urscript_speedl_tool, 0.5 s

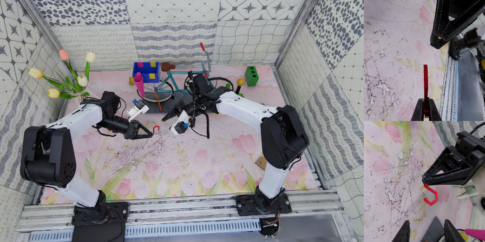R -55 688 402, -82 54 -19, -56 -68 48, 37. L -134 716 367, 86 50 -10, 32 -69 -65, 3. Camera 858, -1 86 51, 100 1 0

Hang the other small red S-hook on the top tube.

speedl(in_tool([0.001, 0.001, -0.001, 0.00, -0.01, 0.00]), a=5) # right
rq_move(148) # right
speedl(in_tool([0.000, 0.000, 0.000, 0.00, 0.00, 0.00]), a=5) # left
rq_move(255) # left
